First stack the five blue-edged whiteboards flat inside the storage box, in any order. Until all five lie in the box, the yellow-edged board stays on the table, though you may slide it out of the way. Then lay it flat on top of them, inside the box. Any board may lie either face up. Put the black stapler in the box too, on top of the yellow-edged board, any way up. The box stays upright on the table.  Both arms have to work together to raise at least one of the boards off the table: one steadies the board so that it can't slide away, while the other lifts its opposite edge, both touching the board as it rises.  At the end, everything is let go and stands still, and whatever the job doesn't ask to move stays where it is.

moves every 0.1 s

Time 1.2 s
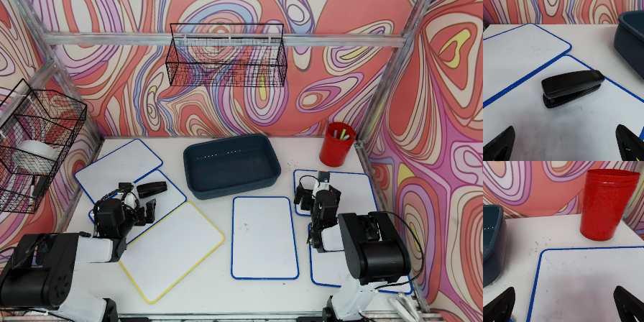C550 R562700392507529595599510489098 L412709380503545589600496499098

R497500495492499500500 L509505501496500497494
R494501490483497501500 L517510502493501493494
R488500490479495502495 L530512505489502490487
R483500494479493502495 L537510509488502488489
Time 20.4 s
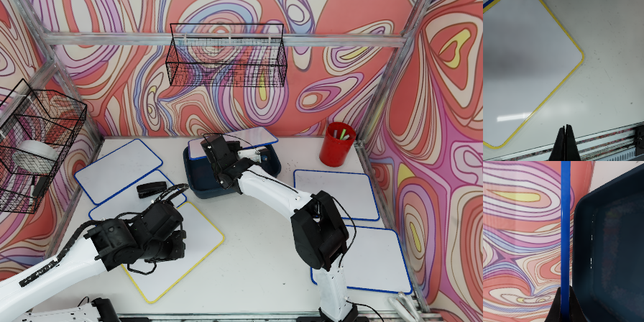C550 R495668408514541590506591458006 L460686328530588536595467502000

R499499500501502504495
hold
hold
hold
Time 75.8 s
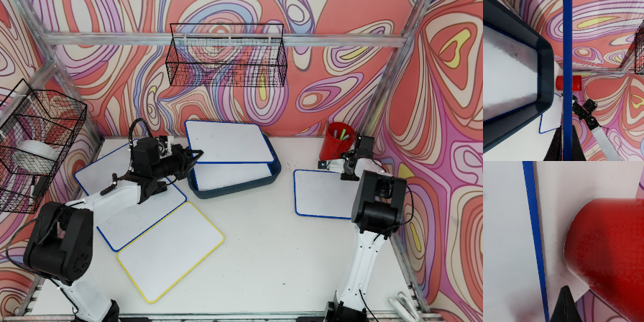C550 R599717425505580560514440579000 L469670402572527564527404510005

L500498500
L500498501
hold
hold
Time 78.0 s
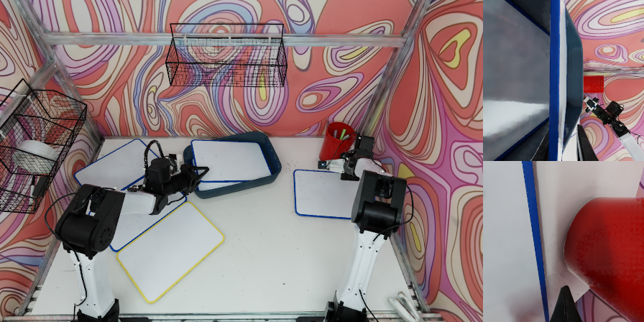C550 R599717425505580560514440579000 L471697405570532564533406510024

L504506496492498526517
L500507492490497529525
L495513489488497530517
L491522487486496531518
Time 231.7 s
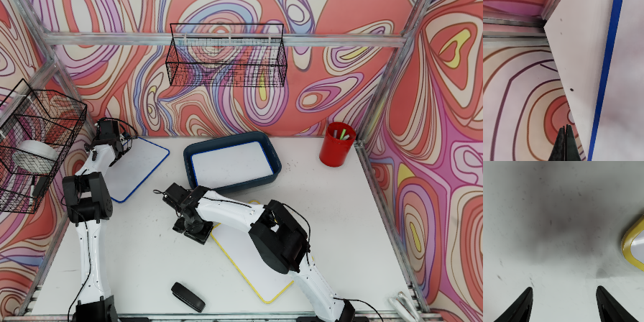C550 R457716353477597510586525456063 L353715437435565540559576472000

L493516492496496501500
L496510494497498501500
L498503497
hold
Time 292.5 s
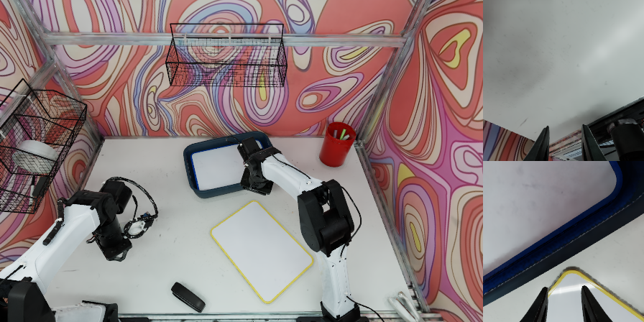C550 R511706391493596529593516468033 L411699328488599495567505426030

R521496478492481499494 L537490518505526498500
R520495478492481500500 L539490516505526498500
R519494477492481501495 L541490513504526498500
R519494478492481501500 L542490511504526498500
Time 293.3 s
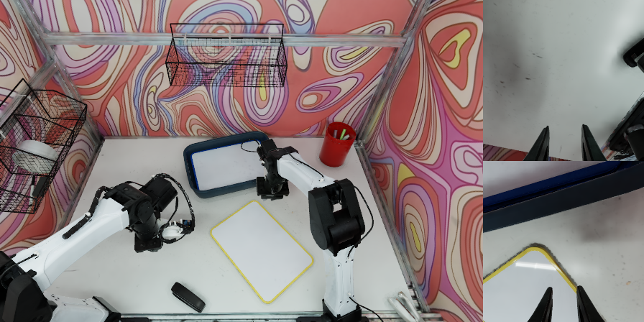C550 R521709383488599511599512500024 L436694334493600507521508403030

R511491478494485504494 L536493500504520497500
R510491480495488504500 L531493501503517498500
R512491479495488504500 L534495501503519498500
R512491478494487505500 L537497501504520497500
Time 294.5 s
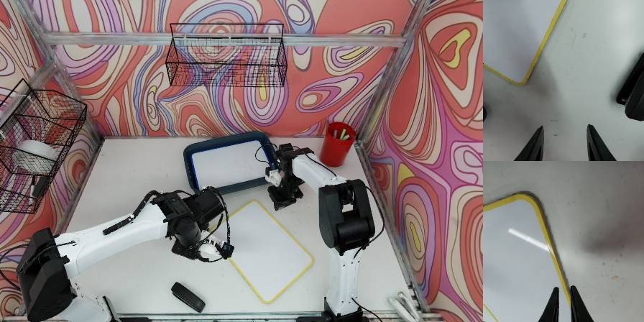C550 R529711374479597494592522533011 L467697333504599512469513406042

R507491477496489508495 L547514508506519495508
R507491477496489508500 L548517508506519495505
R505490479496492507500 L537511507505514495500
R505492481497492506500 L537513506505514495508
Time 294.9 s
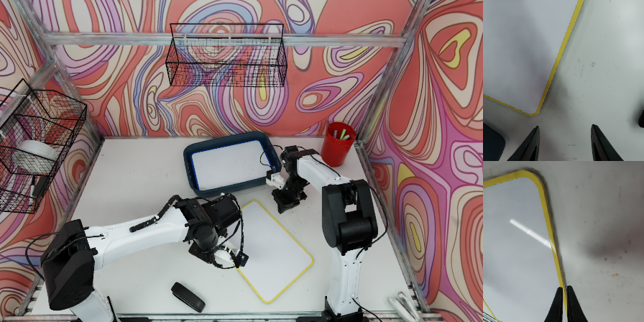C550 R532711372476596489587527542006 L478704334508599514455516412050

R506495481497491506500 L540514504505516494508
R507496480497491506500 L543517502505517495500
R506495483497493506500 L537515501504515495500
R505498483496494505494 L531512500504512496508
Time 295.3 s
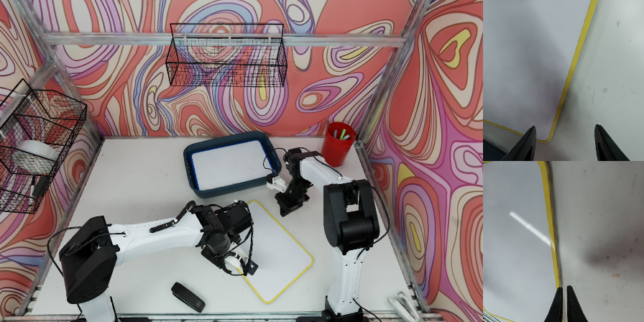C550 R534713370475596486582529550003 L487710334511598514443518420057

R504501483496496504494 L527509500504510496508
R505504482495497503500 L525509498503509497500
R504505483495498502500 L522509498502508498500
R504504487496499502500 L519507498502507498500
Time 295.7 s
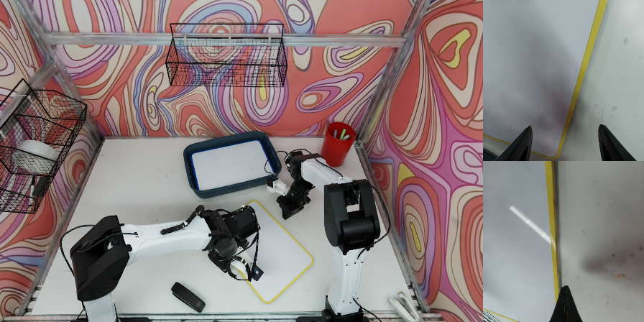C550 R535715367475595484579530553000 L492714334513598514438519424063

R503504488496499502500 L517506499502506498500
R504505488496500502500 L516505498502506498500
R504506487495500502500 L515505498502506498500
R505507487495500501500 L515505498502506498500
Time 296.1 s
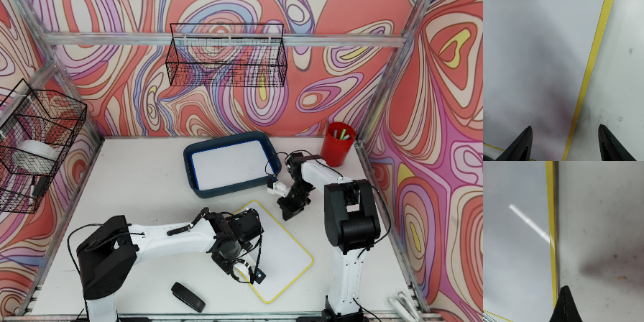C550 R535716367475595483578530555000 L494716333514598514435520427063

R504507487495500501500 L514504498501505498500
R504506487495501501500 L512503498501504498500
R504505488494501501500 L510501499501503498500
R503504489495502501500 L509499499501503498500
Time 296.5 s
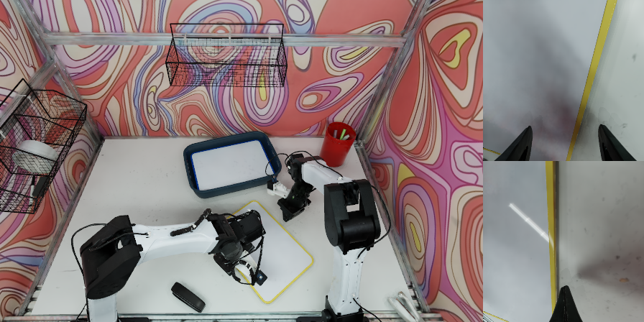C550 R536717367475595483577530556000 L495717333514598514434520428063

R503503489495502501500 L508499499501503498500
R503501489495502501500 L508499499501503498500
R503501489495502501500 L508499499501502498500
R502501489495502501500 L507500499
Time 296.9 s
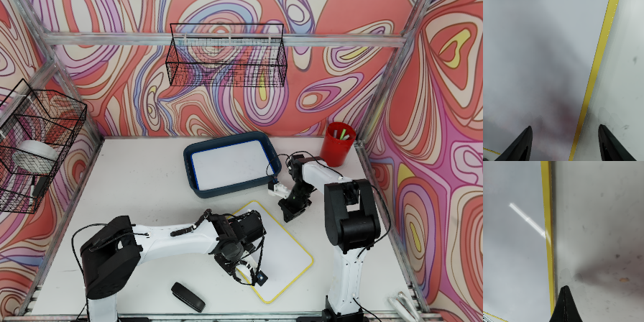C550 R537717366475595482578531555000 L497717333515598514433521429063

R501500490496501501500 L505500499
R499499493497501501500 L502500500
R498498496
R498498498
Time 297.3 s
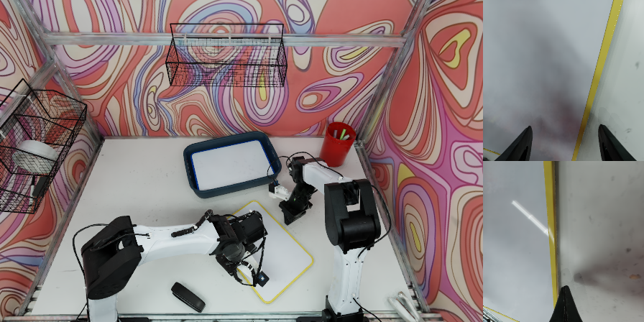C550 R537718364474594479578533553000 L497717333516598514433522429063

R499498500
hold
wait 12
R500504501 L500505500
R500508501 L500510500
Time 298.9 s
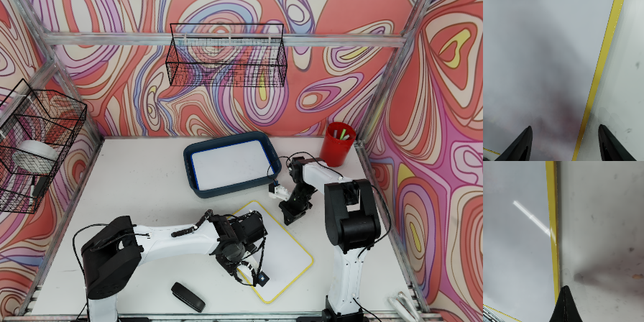C550 R537718364474594479578534553000 L498717333516598515433522429063

R500512501 L499514500
R500516501 L498517499
R500517501 L497518498
R500518501 L496518498
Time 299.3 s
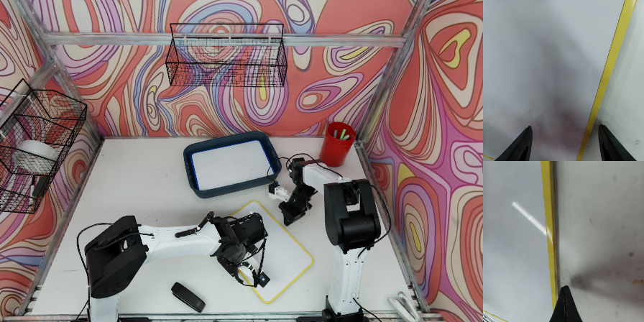C550 R536719364474594480578533553000 L498720333517597515433522429063

R500519500 L497517498
R500519499 L497516498
R499517498 L497513499
R499513497 L498512499
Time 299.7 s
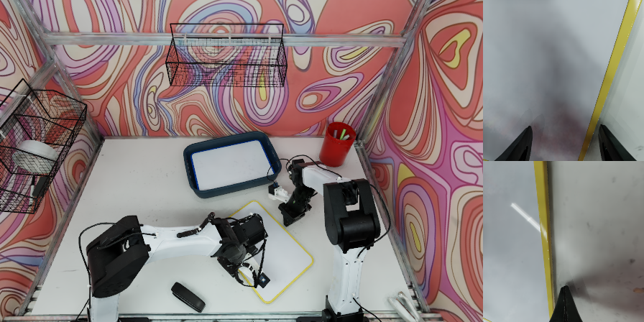C550 R536721364474595481578532554000 L499721333517597515433522429063

R497511495 L500511501
R495510494 L502509502
R495508493 L503508504
R493507492 L505507504
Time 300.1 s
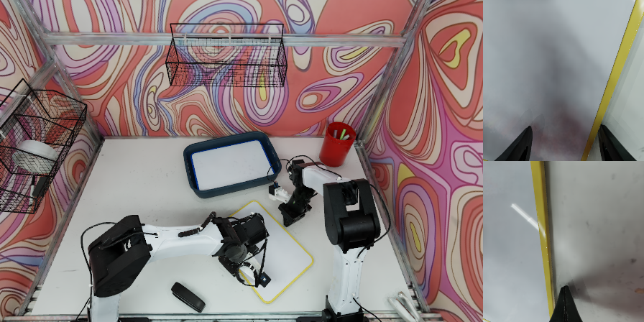C550 R536721364474595481579532552000 L499721334517597515433522430063

R492506490497499500500 L507505505501501499500
R492505487495498501500 L509502506503501497500
R492505485494498502500 L514498510505501494500
R493506483493499502500 L521494514506500491500
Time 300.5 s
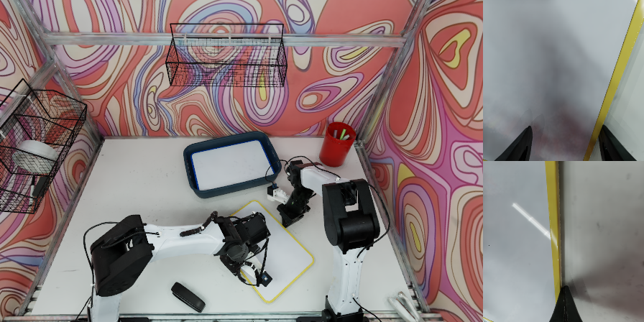C550 R535721363473594480579533552000 L500721334517597515432522430063

R492505480491499502500 L527490519508500487500
R489505476490498503500 L535486523511500484500
R488505472488498504500 L542482528513499480500
R486505468486498505500 L549478533515499476500
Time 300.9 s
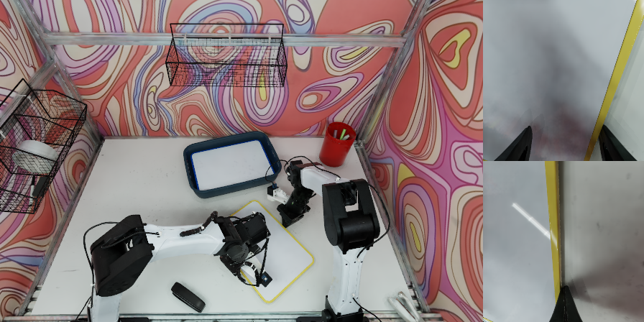C550 R535721363473594480579533552000 L500721334517597515432523431064

R486505468486498505500 L549472533515499476500
R486505469486498505500 L549466533515498476500
R486505469486498504500 L548466534513500473500
R486504469486498504500 L547465534511502469500
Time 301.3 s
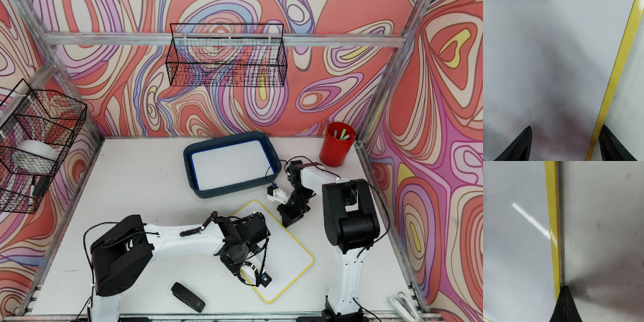C550 R535721363473594480579533552000 L501721334518597514431522431064

R486504469486498504500 L546465535509504465500
R486504469486498505500 L545464536508505462500
R486504469486498505500 L543463536509506462500
R486505469486498505500 L542463536510506462500
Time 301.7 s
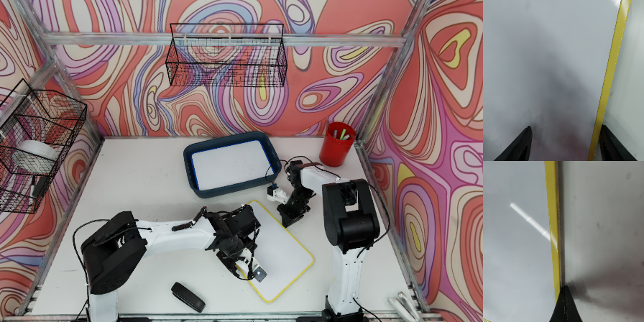C550 R535721363474594480579533552000 L501721334532595503432525431064

R486505468486498504500 L540463536512507462500
R486504469486498504500 L538463536513507462500
R486504469486498505500 L536463535516508462500
R486504469486498505500 L533462534519509461500
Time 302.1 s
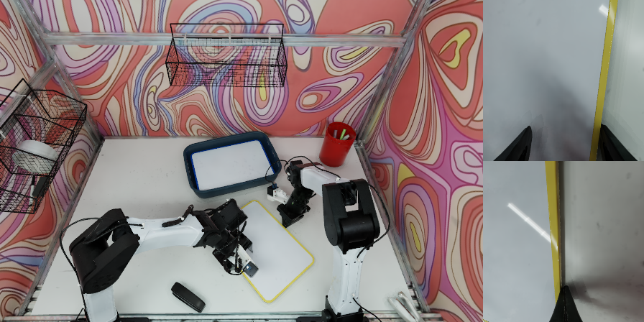C550 R535721363474594480579533552000 L501720334548587494433532433064

R486504469486498505500 L531463533524508463500
R486504469486498505500 L530463532527507465500
R486504469486498505500 L528465530529506468500
R486504469486498505500 L526467529531505470500
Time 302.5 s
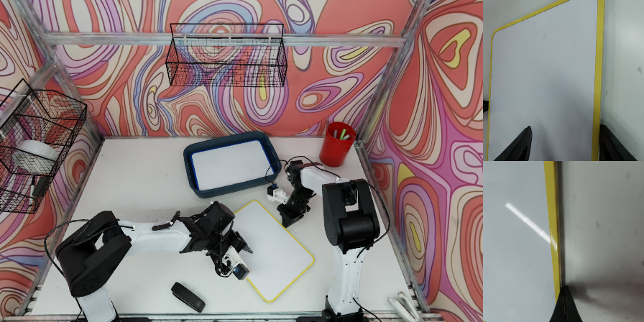C550 R535721363474594480579533552000 L502719333563578494436547439064

R486504469486498505500 L524470529531503472500
R485505468486498505500 L520474529531502473500
R500500500500500500500 L500500500500500500500
R500500500 L500500500500500500500
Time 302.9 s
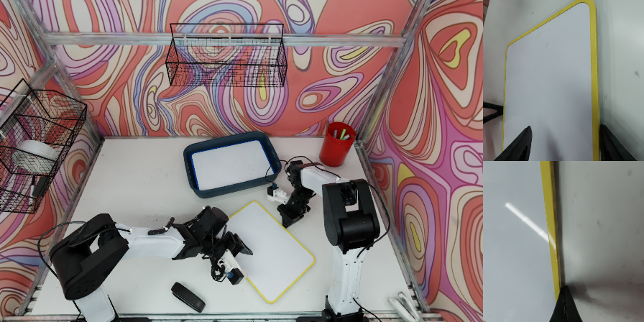C550 R535721363474594480579533552000 L502718332571570494439557445064

L502498507500498503500
L502498507
L502497506
R497501495498499501500 L504494511506498497500
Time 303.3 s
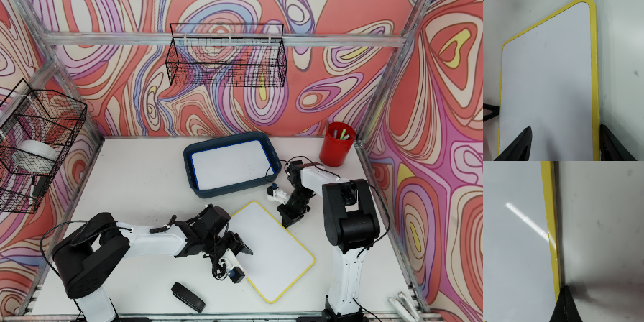C550 R535721363474594480579533552000 L502718332569572493438555444064

R495501491496499502500 L507491515510498494500
R493502487495499502500 L509488519514498492500
R491503484493499503500 L512485523517497489500
R489503480491499504500 L514482527520497487500
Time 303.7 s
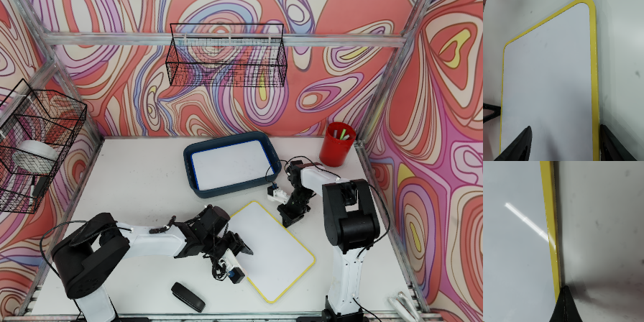C550 R536721363474595480579532552000 L503718332571571494439557445064

R487503475489498504500 L516479530523497485500
R485504471487498505500 L518476534525496484500
R483505467486498506500 L520474539528496483500
R483505469486498506500 L516477535528495482500
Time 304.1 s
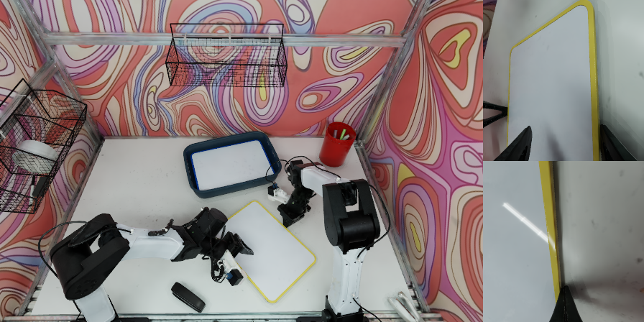C550 R536721364475595481579531553000 L503717332575566496442562448064

R484505470487498506500 L511480531528495482500
R484505471487498506500 L506482527528494482500
R484506473488499506500 L502485524526493483500
R486506475489499505500 L498485519523493485500
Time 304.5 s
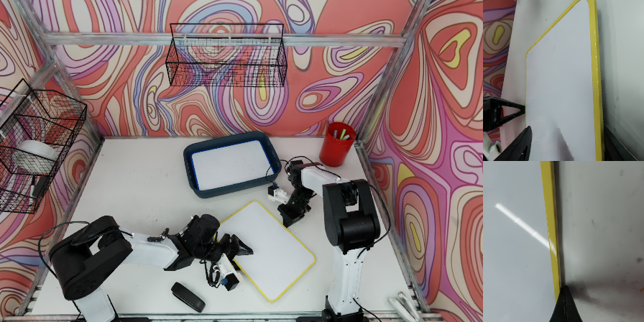C550 R536721363475595481579532553000 L504716333583555503451576458064

R488506479490499504500 L494485514519493487500
R489507481491498504500 L493485511516494489500
R491507483492499503500 L492485507514495489500
R490504485494499503500 L494481508514495488500
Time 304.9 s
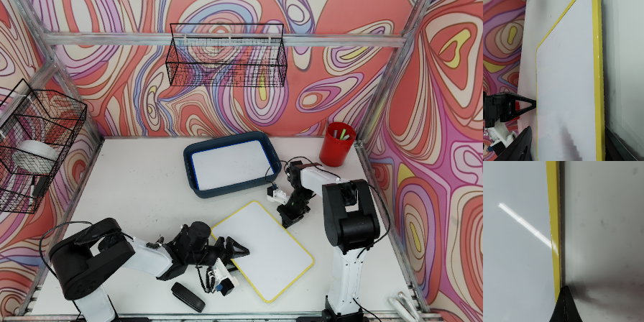C550 R535721362473594480578534552000 L502715333587548511458584466064

R490502486495499502500 L496478509514495486500
R491502487495499502500 L499475510515496485483
R492502488495499502500 L500473510515497484483
R493502488495499502500 L503470511513497486468
